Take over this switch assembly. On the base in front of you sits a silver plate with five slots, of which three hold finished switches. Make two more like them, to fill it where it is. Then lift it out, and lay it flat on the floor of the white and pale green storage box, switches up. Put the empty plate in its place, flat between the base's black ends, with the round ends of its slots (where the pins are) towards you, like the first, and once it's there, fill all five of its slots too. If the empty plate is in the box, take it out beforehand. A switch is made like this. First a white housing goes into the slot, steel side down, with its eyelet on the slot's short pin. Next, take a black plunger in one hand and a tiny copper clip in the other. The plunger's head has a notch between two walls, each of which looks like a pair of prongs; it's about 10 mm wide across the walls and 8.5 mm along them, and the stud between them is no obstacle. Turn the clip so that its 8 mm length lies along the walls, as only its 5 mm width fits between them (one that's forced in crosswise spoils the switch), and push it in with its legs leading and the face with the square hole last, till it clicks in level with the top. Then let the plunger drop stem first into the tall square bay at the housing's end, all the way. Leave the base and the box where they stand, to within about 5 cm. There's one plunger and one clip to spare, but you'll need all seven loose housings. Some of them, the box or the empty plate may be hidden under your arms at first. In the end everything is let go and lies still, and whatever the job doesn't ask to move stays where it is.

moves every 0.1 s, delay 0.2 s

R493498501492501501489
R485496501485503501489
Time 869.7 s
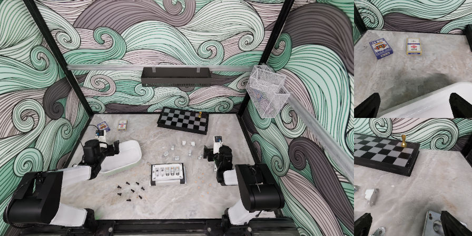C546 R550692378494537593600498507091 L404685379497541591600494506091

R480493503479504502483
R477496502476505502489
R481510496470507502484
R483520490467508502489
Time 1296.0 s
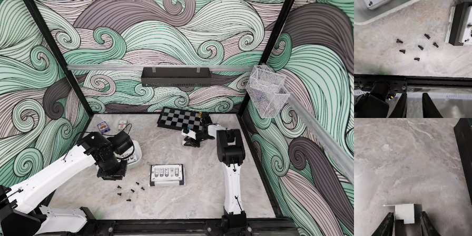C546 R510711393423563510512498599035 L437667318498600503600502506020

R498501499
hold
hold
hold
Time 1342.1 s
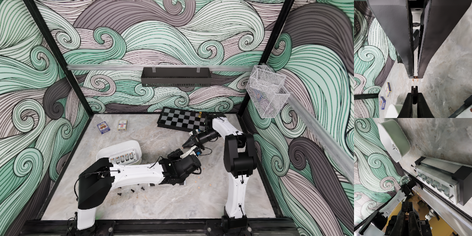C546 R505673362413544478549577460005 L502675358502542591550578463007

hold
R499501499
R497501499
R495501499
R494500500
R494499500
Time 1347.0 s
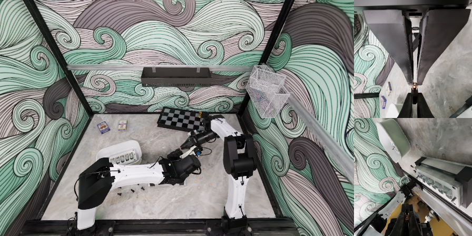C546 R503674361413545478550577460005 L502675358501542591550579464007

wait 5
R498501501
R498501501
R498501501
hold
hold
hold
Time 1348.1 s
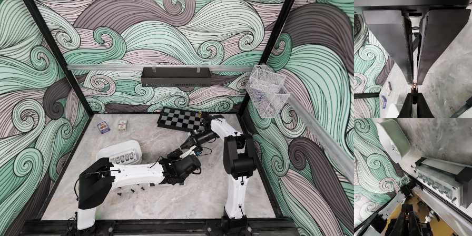C546 R503674361413544478549577460004 L501676358501542591550579464007

hold
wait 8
R502501500
R502501500
R504500501
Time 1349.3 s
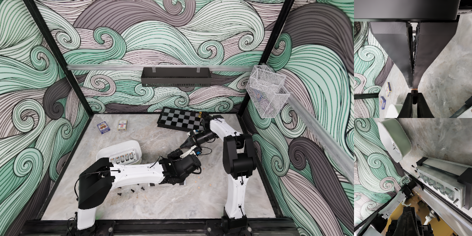C546 R502673361413543478549577460000 L502675358501542591550578463007

R506499502
R505499502499500499517
R505499502500500499517
R506500501501500499513
R506503500 L497498501
R506503500 L497498501
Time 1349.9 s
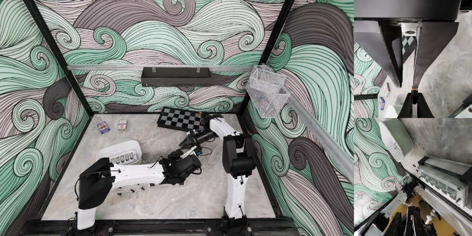C546 R502673362412542477548578459016 L503676358502543590550578462007

R506503500 L497499501
R506503500 L497499501
R506503500 L497499501
R505503500 L497499501
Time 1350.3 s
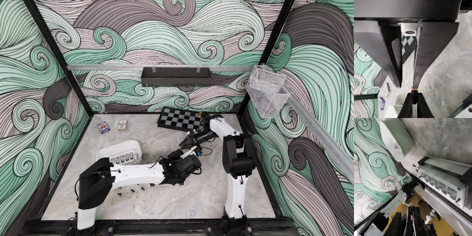C546 R502672361412542477548578460016 L503676358503542590550578462007

R505503501 L496499501
R504503501 L496499502
R504503501 L496499501
R503503501 L496499501
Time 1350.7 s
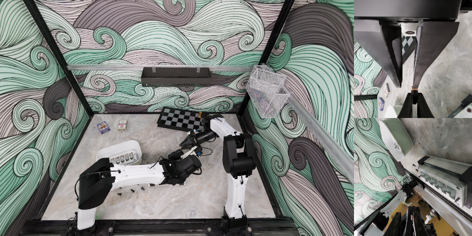C546 R502672361412542477548578460016 L503676358503542591550577462007

R502503500 L496500501
R501503500 L496499501
R501503500 L496500501
L496500501
L496500501
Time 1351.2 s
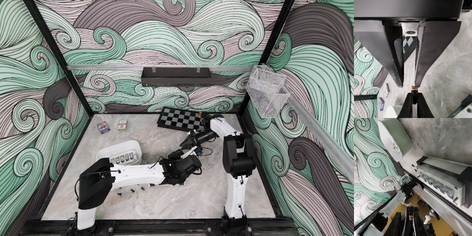C546 R503673361413544477550577460016 L503676358503542591551577462007

L496500501
L496501501
R499498501 L497502500
R499497501 L497503499
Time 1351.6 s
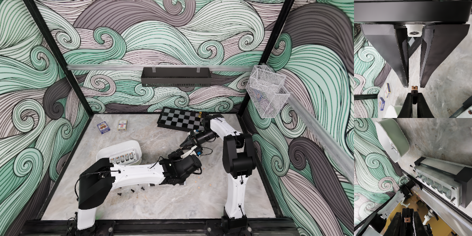C546 R503674361414545477551577460016 L503675358503541591551578464007

R499497500 L498502499
R499497500 L498503499
R499497500 L498502499
R499497500 L498502499
R499497500 L499501499
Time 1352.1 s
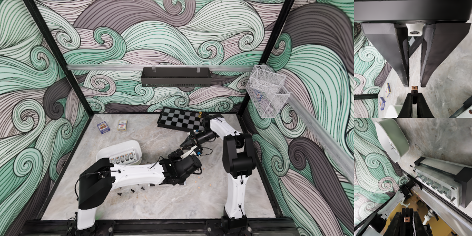C546 R503674361414545477551577460016 L503675358502541591551578463007

R499498500
R499498500
R499498500
hold
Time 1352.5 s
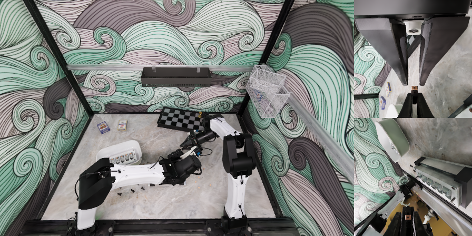C546 R503674361414545477550577460016 L502676358502542591550578463007

hold
hold
R501499497
R501499495
